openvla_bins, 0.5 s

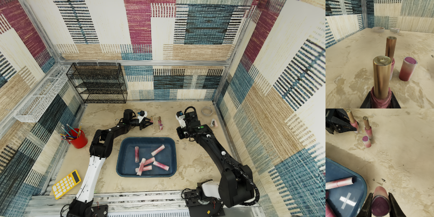R 109 136 871, -28 13 95, 90 -30 31, 24. L -89 103 1077, 95 -1 30, 21 72 -66, 24. Camera 911, 2 -66 -75

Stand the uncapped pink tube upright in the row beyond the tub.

128 128 128 127 129 128 0 128 129 129 128 128 127 185
